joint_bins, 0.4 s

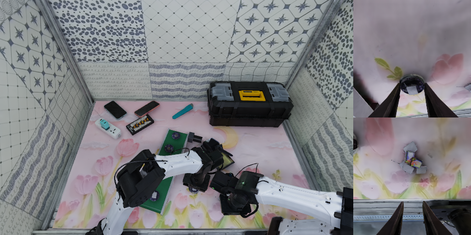R joints 56 72 43 -60 1 57, 100 -151 67, 0 -1 -100, 0 -100 1, 34. L joints -59 121 86 -56 -2 -38, 209 -25 20, -1 1 -100, -34 -94 -1, 43. Camera -111 59 887, 64 0 -77, 0 -100 0

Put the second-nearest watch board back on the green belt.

128 128 128 128 128 128 100 128 118 145 101 128 128 93
